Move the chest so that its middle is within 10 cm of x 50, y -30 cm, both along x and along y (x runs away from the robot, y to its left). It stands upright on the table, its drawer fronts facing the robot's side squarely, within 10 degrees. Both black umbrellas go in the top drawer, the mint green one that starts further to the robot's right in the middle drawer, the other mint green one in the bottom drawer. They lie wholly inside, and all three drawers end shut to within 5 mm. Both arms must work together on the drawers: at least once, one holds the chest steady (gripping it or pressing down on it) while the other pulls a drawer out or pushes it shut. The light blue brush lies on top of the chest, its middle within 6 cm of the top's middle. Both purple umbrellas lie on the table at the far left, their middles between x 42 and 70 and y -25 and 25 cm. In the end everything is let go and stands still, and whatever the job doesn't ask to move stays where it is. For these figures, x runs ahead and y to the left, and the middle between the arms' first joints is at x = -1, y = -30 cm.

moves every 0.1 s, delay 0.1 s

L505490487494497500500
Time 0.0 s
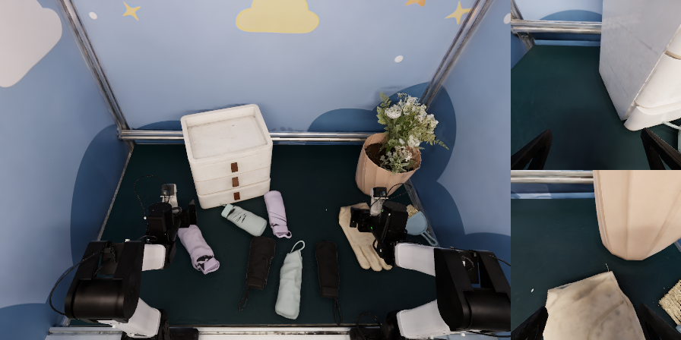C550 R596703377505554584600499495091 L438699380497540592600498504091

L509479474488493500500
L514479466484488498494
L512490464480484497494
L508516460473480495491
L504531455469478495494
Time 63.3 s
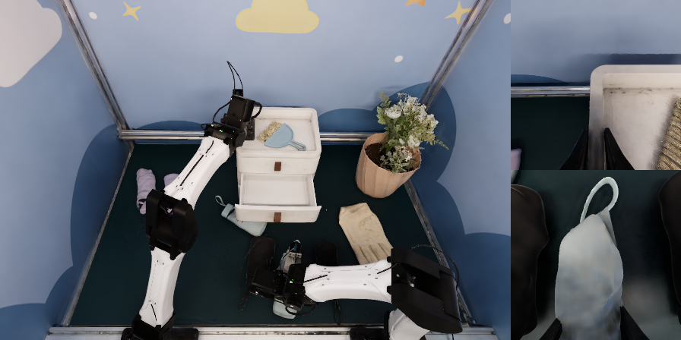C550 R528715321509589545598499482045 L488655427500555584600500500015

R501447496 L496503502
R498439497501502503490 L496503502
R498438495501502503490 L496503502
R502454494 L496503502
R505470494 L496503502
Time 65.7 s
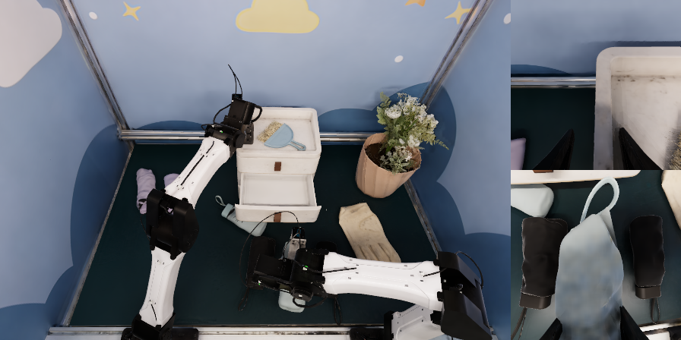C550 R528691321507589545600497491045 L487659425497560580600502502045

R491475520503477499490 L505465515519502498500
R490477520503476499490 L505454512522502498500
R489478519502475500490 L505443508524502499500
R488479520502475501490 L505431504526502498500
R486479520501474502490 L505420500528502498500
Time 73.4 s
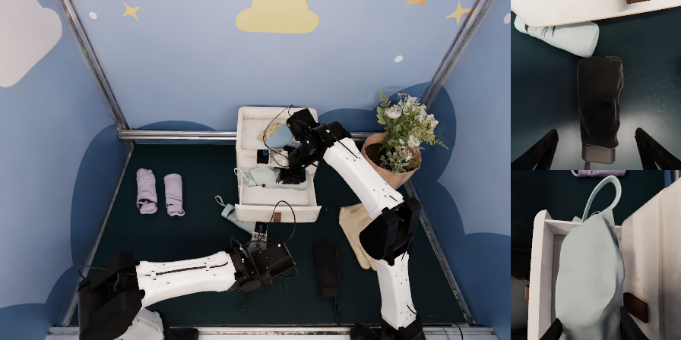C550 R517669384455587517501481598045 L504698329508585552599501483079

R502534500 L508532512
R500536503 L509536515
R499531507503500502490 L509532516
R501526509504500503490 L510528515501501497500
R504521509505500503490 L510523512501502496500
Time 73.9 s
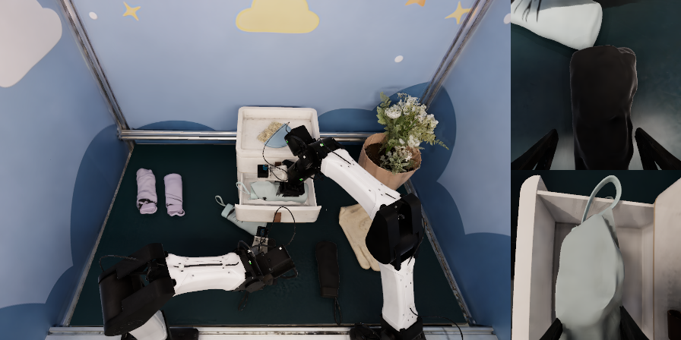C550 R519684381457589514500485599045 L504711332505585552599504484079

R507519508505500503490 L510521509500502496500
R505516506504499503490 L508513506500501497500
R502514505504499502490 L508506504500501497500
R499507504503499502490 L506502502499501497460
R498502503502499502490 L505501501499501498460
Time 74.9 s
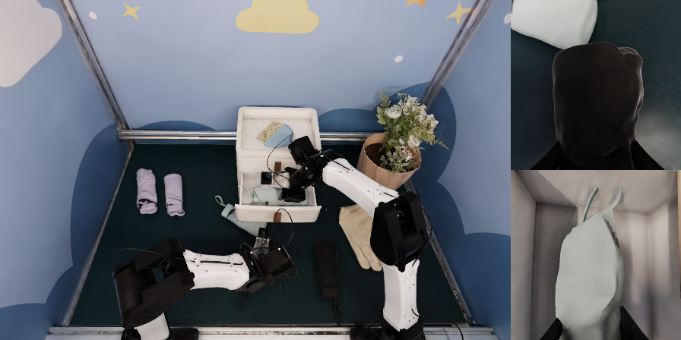C550 R521693384456588518502481598045 L506717335507585553599502483048

R500502498500499501517 L502502499
R500501498500499501515 L502502499
R501504497 L501502499
R502507497497500499500 L501502499
R503508497497500498500 L501502499
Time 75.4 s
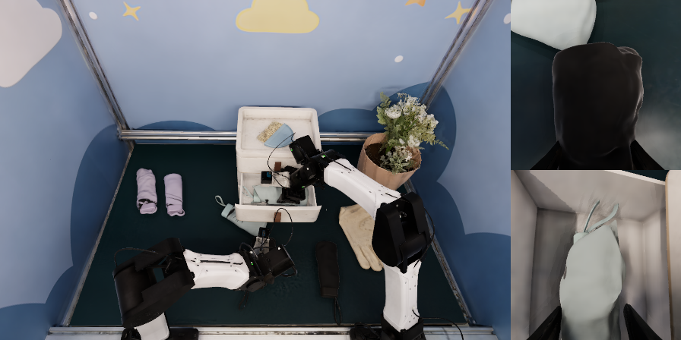C550 R520691384453586519501479598061 L506717335508585553598502483048

R502507497497500498500 L501502499
R502507497497500498500
R502497497497500498500 L499495494
R501486498 L498488489
R499467500 L497476488
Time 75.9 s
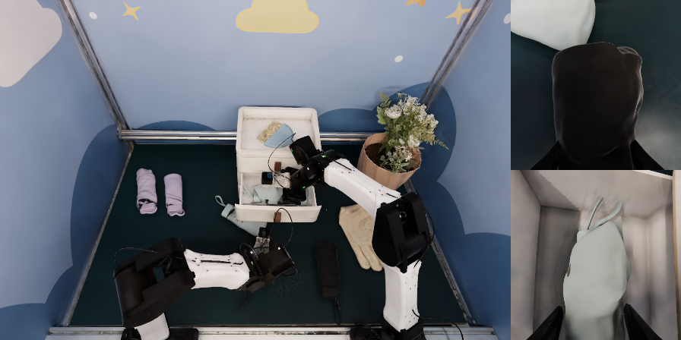C550 R521691383454587517501481598061 L506717335508584553598502483048

R498454501 L496464488
R498448498 L496452492
R499452493497500498500 L500440499503498499490
R501475491495501497500 L502442503504498497490
R502498491493501496500 L500453503504498498490
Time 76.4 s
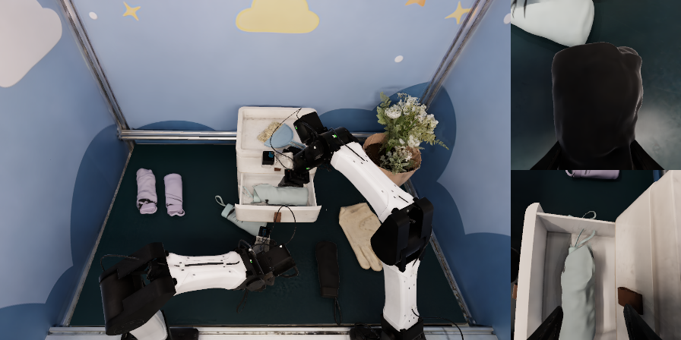C550 R520668386451584523501474597061 L506709331508587549598502481048

R503515491492501495500 L496465501504498500490
R500515495494501496500 L495471501504498501490
R499510499496501498500 L497470503505498499490
R498508501497501498500 L500467505506498497490
R497506501 L502465505506498496490
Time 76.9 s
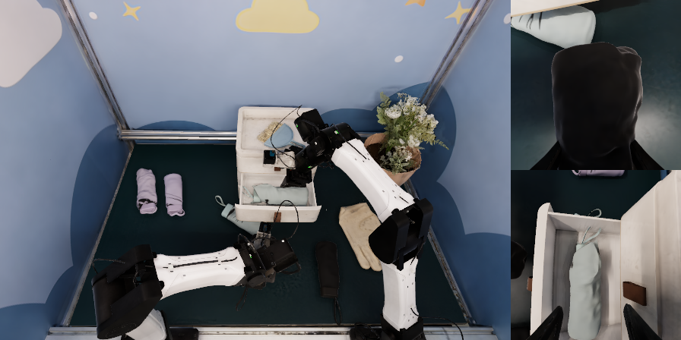C550 R521669383454587518501480598061 L505703330506588547598504481048

R497503501 L503464506506498496490
L503468506506498496490
R499498500 L501471505506498496490
R500498501 L500474505506498496490
L501474505506498496490
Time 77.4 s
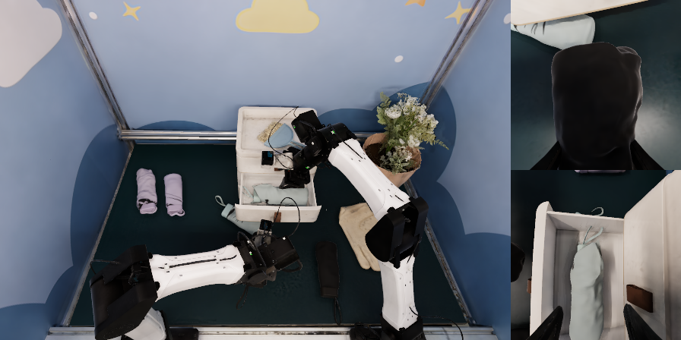C550 R521670383455587517501481598061 L505700330506588547598504481048

L501475506506498496490
L501475506506498496490
L502477506506498496490
L501484505505498498490
L499494504504498500490
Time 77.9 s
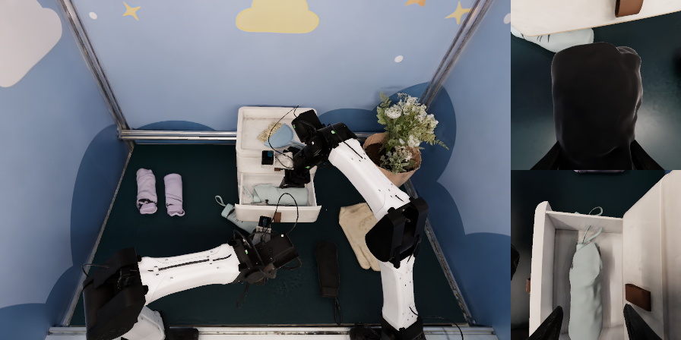C550 R521670383455588517501481598061 L506695331509586550598500481048

L498500502
L498502501
L499502500
L499503500
L500503500
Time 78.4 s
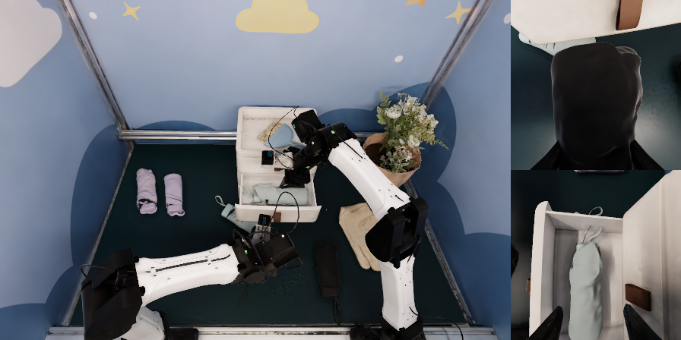C550 R521670383455588517501481598061 L506693332508585552599501483048

L499503500
L499503500
L500503500
L499503500
L499503500
R500502492503507504500 L489494503502507503490
R500504484506514508500 L480484507505514504490
R499503477509519511492 L472474511508520505490
R493486483516522515492 L471466513509523504490
R489477492521525518492 L476466514509525505490
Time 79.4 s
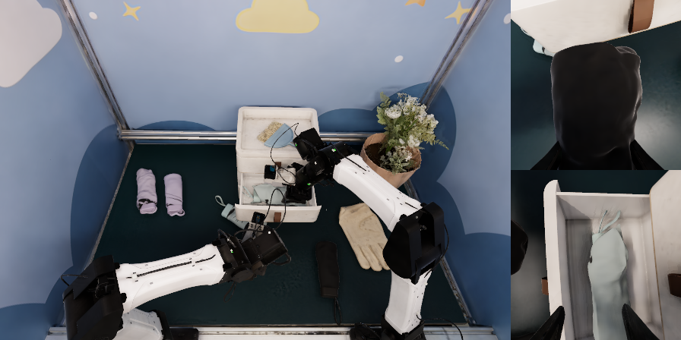C550 R523678374457588520513484598055 L498690334509583555596507474048

R491480495520527519500 L480471514508527506490
R494486495518528518494 L482474516507529507490
R495488495517528518500 L484475518507530507490
R497488494517528519500 L489474521508531506490
R498487493518529520500 L494473523508531505490
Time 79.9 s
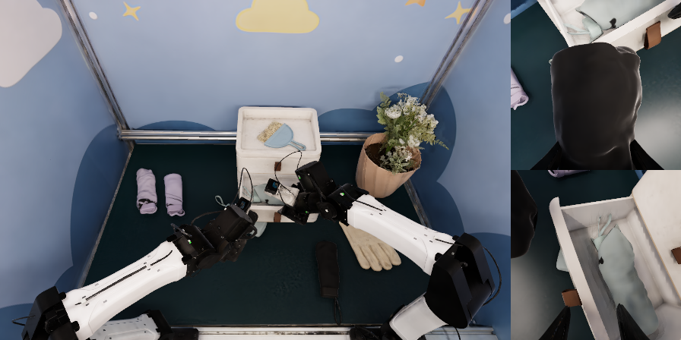C550 R521680363455576548544472585046 L483679343516579559584520450048

R500486493518529520500 L499470527508532503490
R500485493518530520500 L503464531509532501490
R502486495518530521500 L506461534510532500490
R504487495517530521500 L507464534510533501490
R506489497517531522500 L506467533510533501490
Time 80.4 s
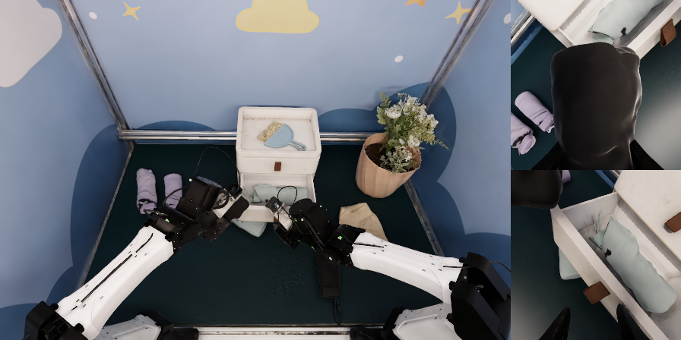C550 R520684355461563567567469568046 L476673354523578558568529433048

R506489499517531523500 L505466532510533501490
R506490502517531523500 L504466531510532501490
R506495504516531523500 L505465530510532501490
R506500506515531522500 L504466529509532501490
R506503507515531522500 L503467528509532501490
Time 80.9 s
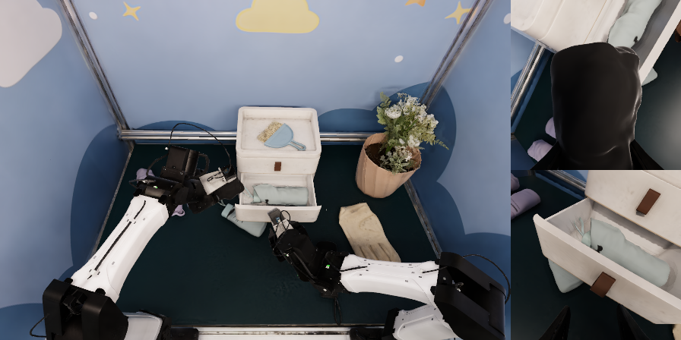C550 R519687352474546585588475540046 L470664368533576555544539419048

R506502512515530523500 L502468527509532501490
R506501515515529523500 L502469526508532500490
R506495524514525521500 L501469526508533500490
R503488529513521520500 L500469526508533500490
R503483525511515517500 L504476515506528499490
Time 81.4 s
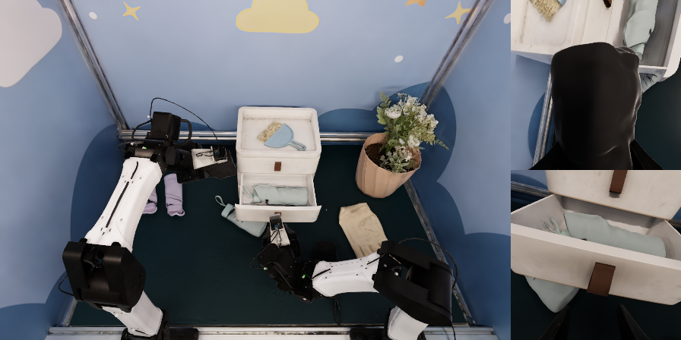C550 R518695356495533594598485511046 L464655384542576550516548414048

R506483532509511513500 L510482501503521496490
R508486539507507509500 L515486490501515494490
R506489547506505506500 L516487489500511492490
R503490548504502504500 L515487493501508492490
R501490548504501503500 L514487496501507491490
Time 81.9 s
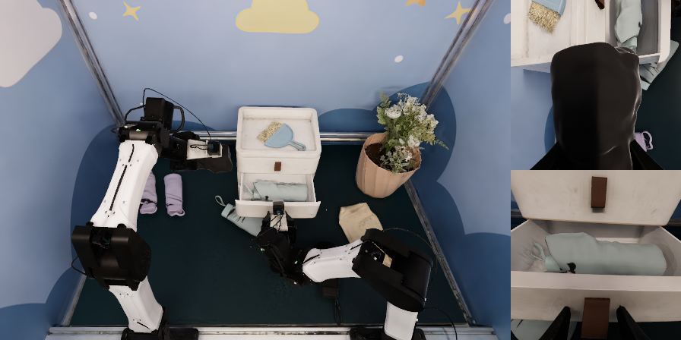C550 R519693369502527596600496499046 L463652387545577545500551414047

R500490548503500503500 L514487497502506491490
R499491548503499502500 L514487497502506491490
R499492548503498502500 L513487498502506491490
R499492541503498502500 L512488498502506492490
R499492534503498502500 L510490499502505493490
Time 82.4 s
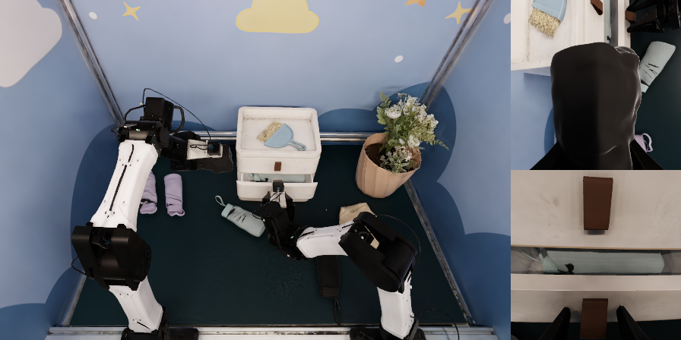C550 R520693388503528596600497498046 L464651386548576544499551414047

R499492527503499502500 L507495498500503495490
R499492523503499502500 L504498499499502497490
R499493522503499501500 L502500500
R501495522
R502495516 L500502500
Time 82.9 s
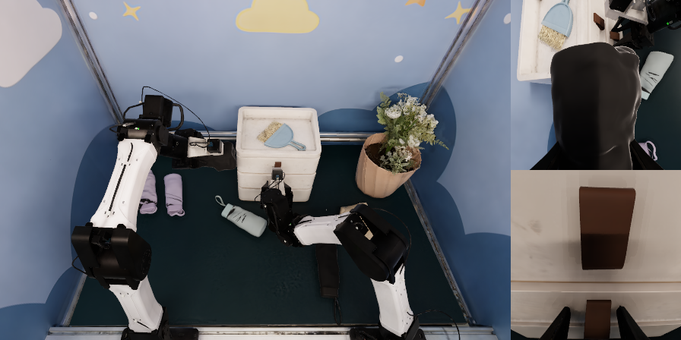C550 R519693397502527596600498499046 L466649386554572543498552415047

R502496510 L499502499
R502496505
R502496505
R502496492
R502496480
R502492469
R503485461
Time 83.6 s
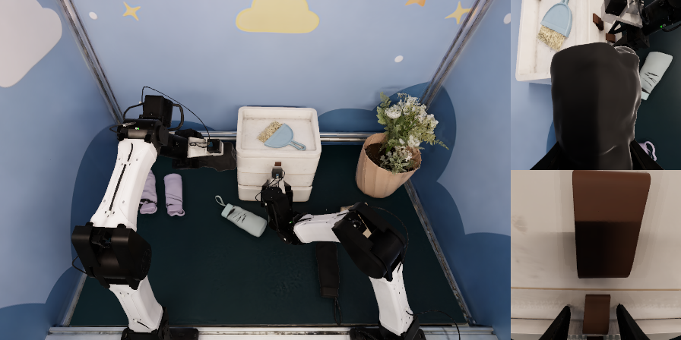C550 R519695398501528596600496500046 L466649386554573543498552414047

R501462466505502503500
R503450475506503505500
R507454483504504504500
R510464486502504503500
R509475488501504501500
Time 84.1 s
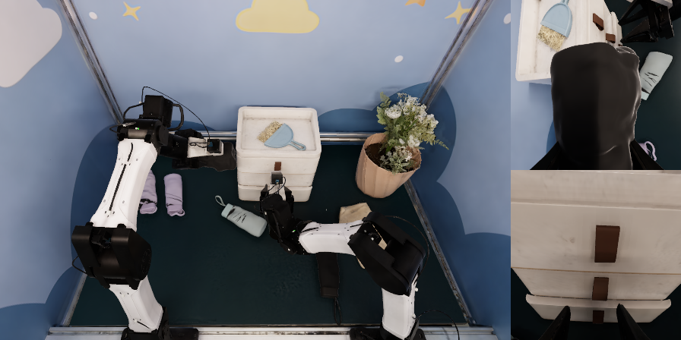C550 R518684388499525597600498502046 L466649386554573543498552414047

R507478489501503501500
R506478490501503501500
R505476492502503502500
R504475493503503503500
R503474494503503503500
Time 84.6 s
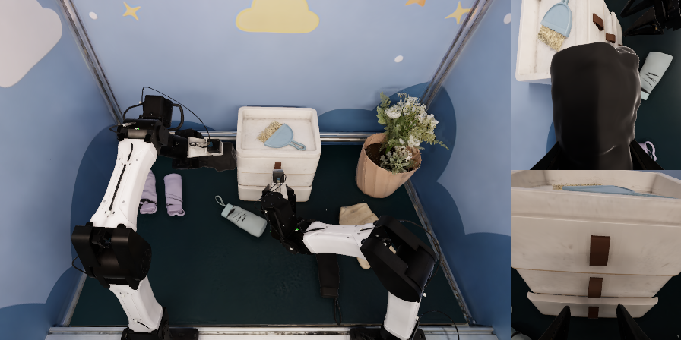C550 R519681386501528596600495501046 L466649386554573543498552414047

R503473494503502504500
R503471494504502504500
R503473494504502504500
R502477495504502504500
R502480496504503504500
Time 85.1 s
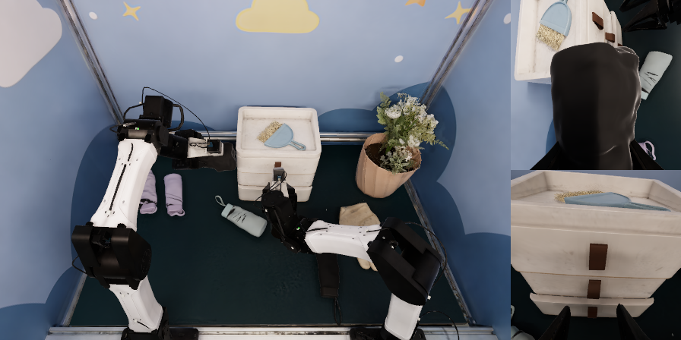C550 R519678385501528596600495501046 L466649386553573543498551414047

R503481496504503504500
R503480497504503504500
R503481497504502504500
R502482497504502504500
R502487498503501503500
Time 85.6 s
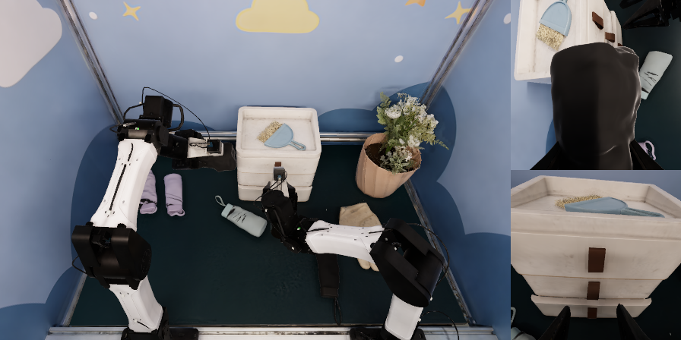C550 R519676384501526596600496500046 L466649386553573543498551414047

R501494499
hold
hold
hold
hold
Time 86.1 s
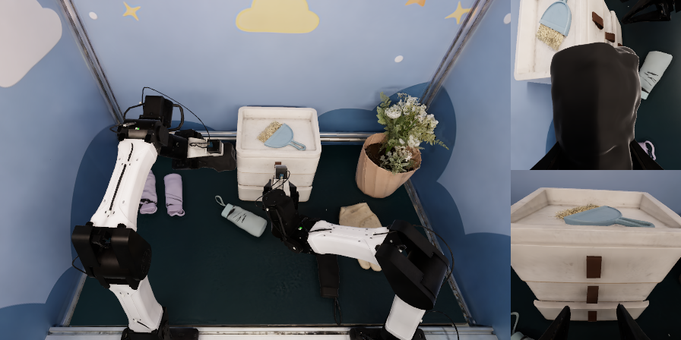C550 R520673384502525597600497499046 L466649386553573543498551414047

hold
R500502500
R500503500
R500503500
R500503511
R501503521
R500503530
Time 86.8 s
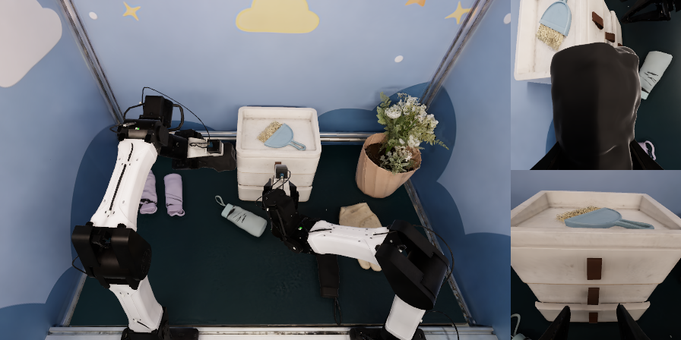C550 R519672384501524597600499499046 L466649386553573543498551414047

R500505535
R498509531498499498500
R496510524498498497500
R495510520498497497500
R496510519497497497500
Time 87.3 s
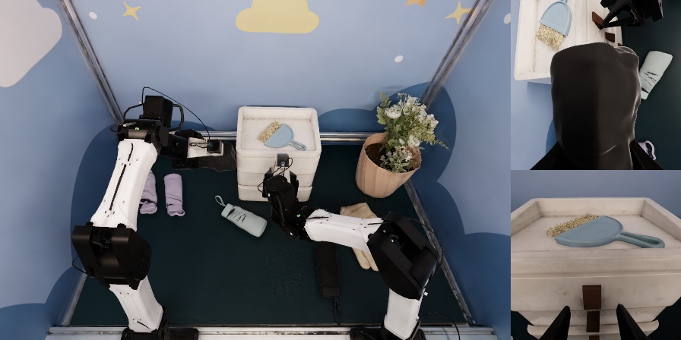C550 R520671394502523597600501498046 L466649386553573543498551414047

R498511516497498497500
R498511512498498497500
R498513507497498496500
R498514506497499496500
R498513506497499496500
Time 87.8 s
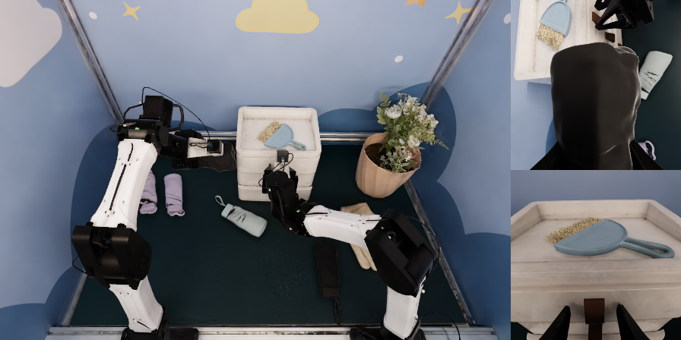C550 R520670397501522597600502498046 L466649386553573543498551414047

R498513506497499496500
R499511505497499496500
R501507503498499497500
R501503501499500498462
R500500500500500499462
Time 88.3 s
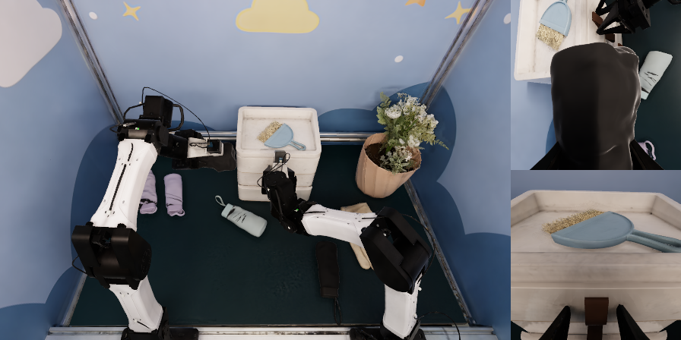C550 R519673398501525597600499499036 L466649386553573543498551414047

R499500500500500500482
R498500500500499500489
R498500500500499500489
R498500499500499500489
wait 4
R500500494
R500500488
R501500476
R501500464
R501501453
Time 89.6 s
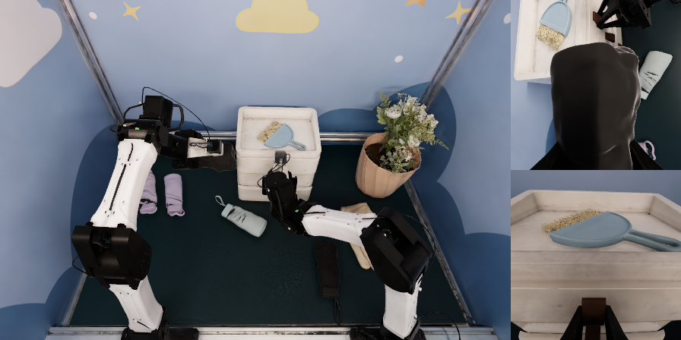C550 R520673395502524597600499499020 L466649386553573543498551414047

R501501451
R501501451
R502501452
R502501451
R502501450
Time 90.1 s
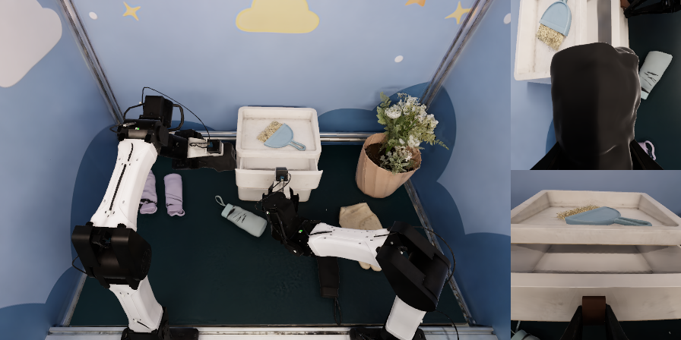C550 R519673380502524597600499499020 L466649386553573543498551414047

R502501451
R502501452
R502501457
R503501461
R503501472
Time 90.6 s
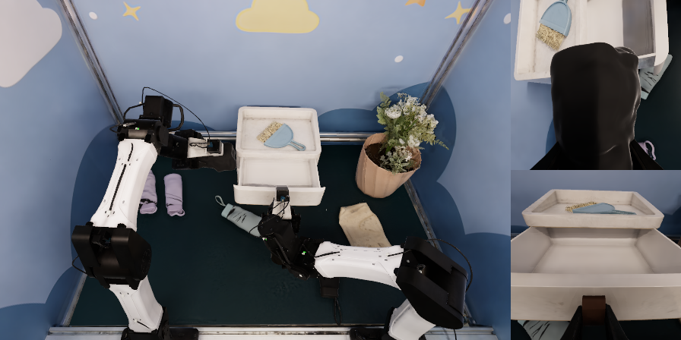C550 R519673365502523597600499498020 L466649386553573543498551414047

R504501481
R504501488499500499526
R503501490499499499526
R503500491500499500519
R505498493
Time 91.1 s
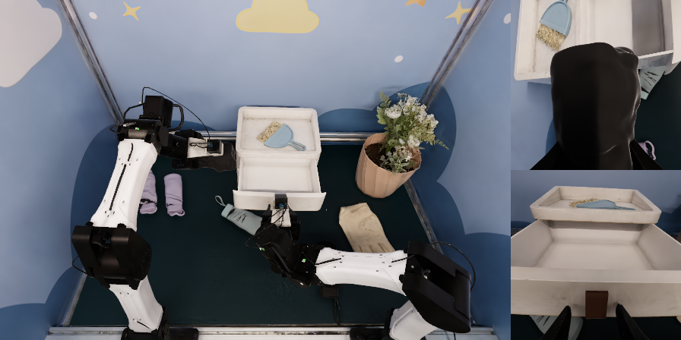C550 R518673361501525597600497499045 L466649386553573543498551414047

R506498495
R505498497
R503499499
R502500499
R501500486 L513499500500501499490
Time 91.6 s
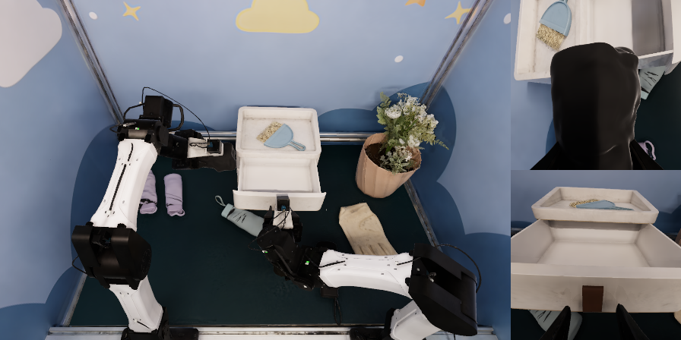C550 R519673359500525597600497500045 L466649386553573543498551414047

R501500472 L527499500
R509504464497502500509 L537499500500502498490
R518509466494504500509 L544499500501502498490
R532518474489506499519 L542499502
R539525479486506498515 L539499505501499499490
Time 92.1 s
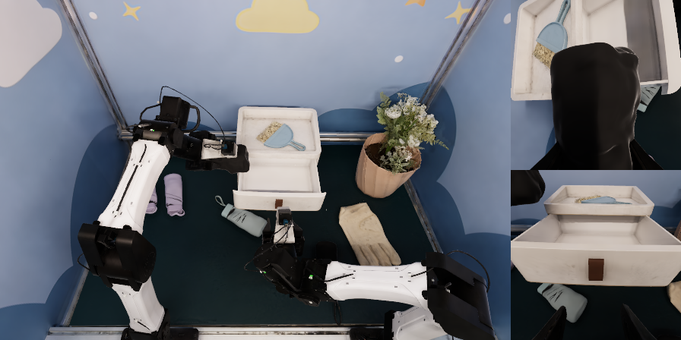C550 R520673347498529596600501501061 L479650384556573539495551414047

R543530481483505497519 L539497506
R541533480481504497512 L539497507501496500490
R539534480480503498506 L539497510502495500490
R539535480480503498500 L540499512502494501490
R540535479480503498500 L540500514502493501490
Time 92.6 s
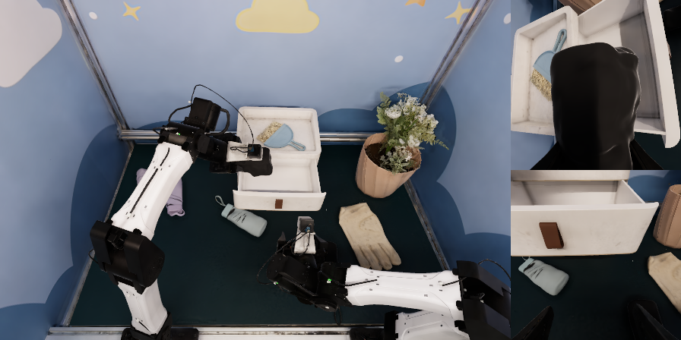C550 R533681340502544590600502497079 L494649382557573539494551414047

R539533479479503498500 L540501516502493501490
R539532480479503498500 L540500518502493500490
R538531481480503498500 L538501519503494500490
R529525485484502497500 L527500518503494500490
R524522486486502497500 L524501517502495500490
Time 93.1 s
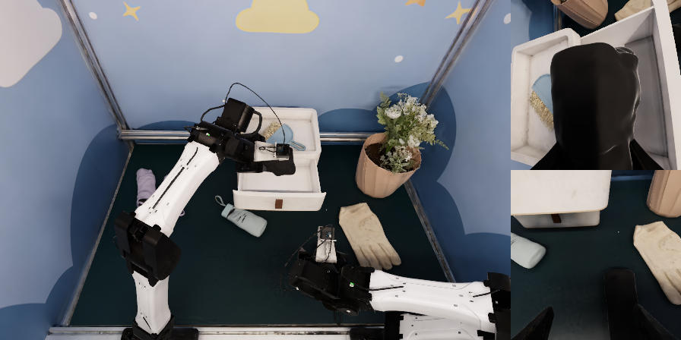C550 R546690333503562578600502494079 L509650383554574540495550414047

R520519487487501497500 L523500516502495500490
R521519488488502497500 L523501516502496500490
R520516490489502497500 L521504512501497500490
R518514491491502497500 L518506509
R515512492492501497500 L515506509
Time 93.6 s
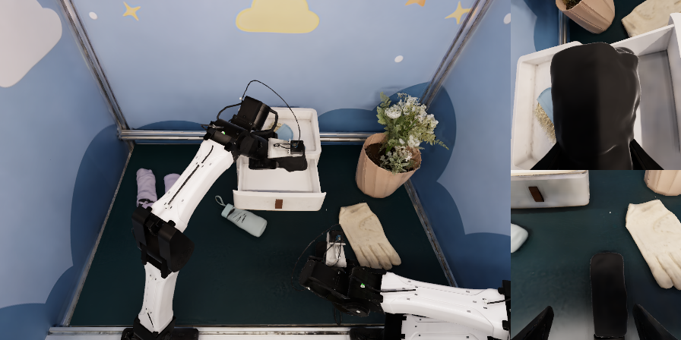C550 R553695329504571570600501493079 L517649387554573542497552415047

R514511493493501497500 L513504509500497500490
R513511494493501497500 L513503509501497500490
R513511494493501497500 L513504509
R513510494493501497500 L514504508
R511508495494501497500 L512504508
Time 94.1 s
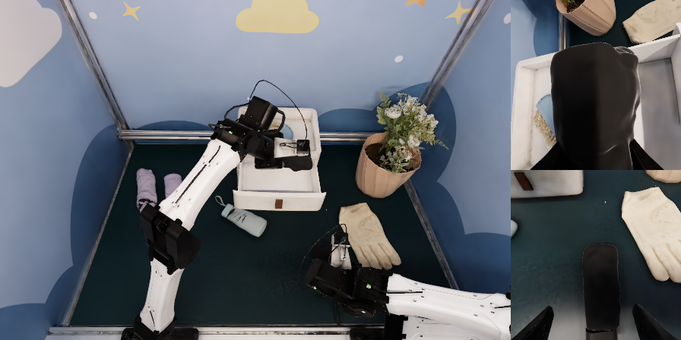C550 R556698327504575566600502491079 L521650388554573542498552414047

R509507496495500496500 L509504507
R507506497496500496500 L505505506
R507506498497500496500 L504504506
R507505498497500496500 L505504507
R506505499497500496500 L505504507
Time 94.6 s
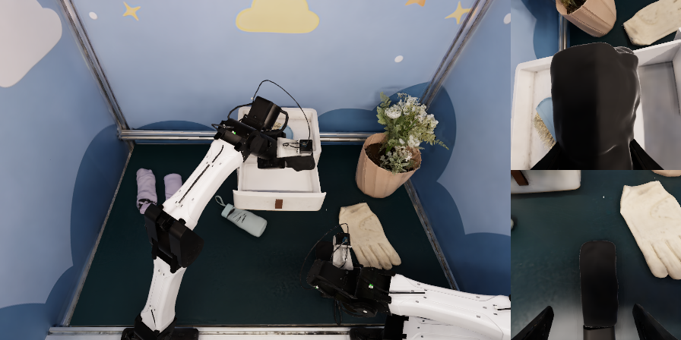C550 R557698326504577564600502491079 L522650388554573543498552414047

R505504499498500496500 L505503506
R503503499499500497500 L503502504
R502502499 L502499503
L501496502
L501496502
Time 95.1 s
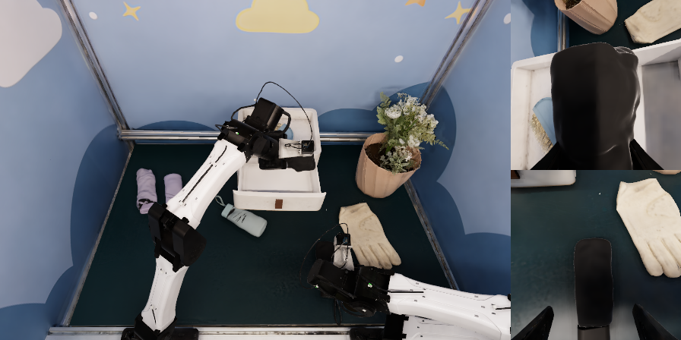C550 R558699326507578563600499491079 L523652389552574543499551414047

L501497502
L501498501
hold
hold
hold
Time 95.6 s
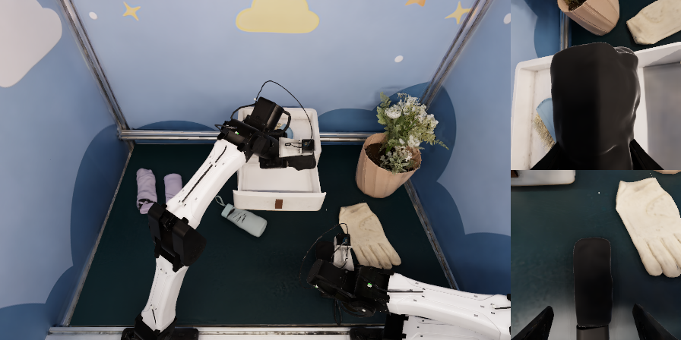C550 R558700326507578562600498491079 L523651389553573544499552415047

hold
R500511506500498500500 L499512499
R500523511 L499524499499502500490
R498532514500497501500 L498533497
R492533516500495503500 L498525496
R486528517502495506500 L504510497505502496490
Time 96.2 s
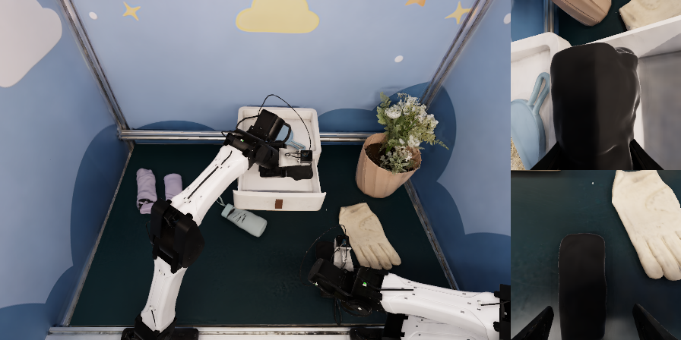C550 R562708328511579561599493491079 L523665389549578539497547412047

R484524517503496507500 L509498498508502495490
R484520514503496507500 L514493499508502494490
R488519510502497506500 L515496498507502495490
R487509509503498506500 L511499497505501496490
R487502508503498507500 L505502498504500497490
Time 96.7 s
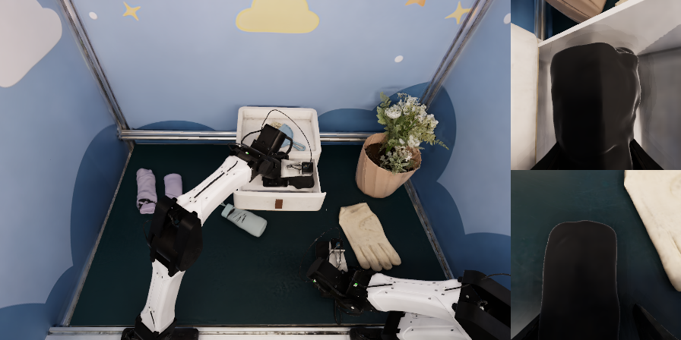C550 R562720331510579561600493493079 L528674389552575541496550413047

R488497507503498506460 L500499498503499498490
R491497505502499505460 L497497496
R493498503501499504460 L496497495
R494498502501499504460 L496497494
R494498502501499503460 L496497494
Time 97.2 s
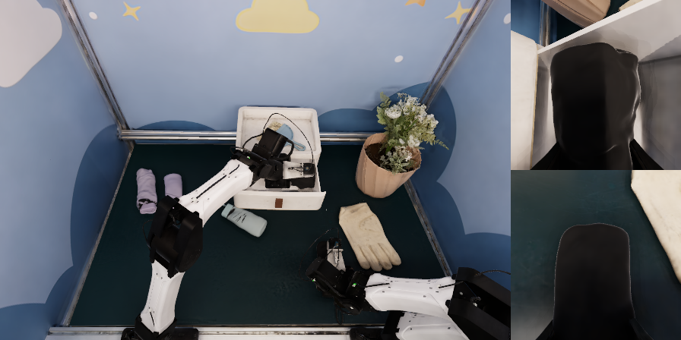C550 R560719332507578562600496494049 L529675390554572543498552415047

R494498502501500503460 L496496494
R495498502500500503490 L496496494500500501517
R496498502 L496497494499500501517
R497498501 L497497496499501501515
R497498501 L498502496
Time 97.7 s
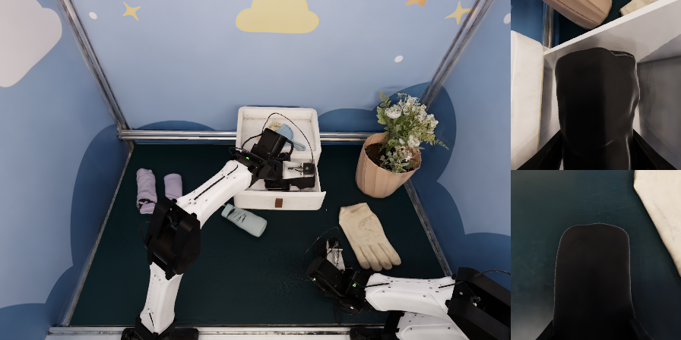C550 R559719333505578562600498494049 L528672389554571545499554416063

R498498501 L498509498497501502500
R498498501 L498510498497501502500
R498498501 L499509499498501502500
R498498501 L500508499
R498491500 L500497500
